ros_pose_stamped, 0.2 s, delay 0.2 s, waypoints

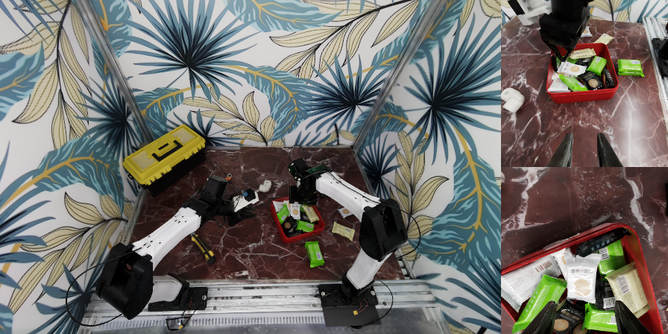R 334 -164 100, 17 -2 -99, -11 -99 1, 55. L 251 42 173, 12 -83 -55, -99 -16 2, 22. Camera -109 70 895, 62 -3 -78, -2 -100 2
right_pose: {position: {x: 0.3339, y: -0.1645, z: 0.0996}, orientation: {x: 0.995, y: -0.055, z: 0.086, w: 0.008}}
right_gripper: {position: 0.0550}
left_pose: {position: {x: 0.2511, y: 0.0423, z: 0.1728}, orientation: {x: 0.672, y: -0.566, z: 0.357, w: 0.316}}
left_gripper: {position: 0.0220}

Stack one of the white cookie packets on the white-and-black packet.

right_pose: {position: {x: 0.3383, y: -0.1614, z: 0.0937}, orientation: {x: 0.991, y: -0.086, z: 0.099, w: 0.013}}
right_gripper: {position: 0.0552}
left_pose: {position: {x: 0.2507, y: 0.0428, z: 0.1732}, orientation: {x: 0.670, y: -0.569, z: 0.358, w: 0.313}}
left_gripper: {position: 0.0223}
